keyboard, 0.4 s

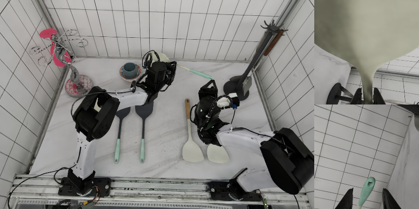R 245 620 492, 38 2 93, 29 95 -13, 34. L 95 648 634, 50 17 85, 6 -98 16, 13. Camera 850, 2 84 54, 100 -2 0

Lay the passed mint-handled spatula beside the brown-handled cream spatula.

R> d20 f3 w8 k4 q6 l7 L> a50 f16 s9 k5 e3 j8 x13
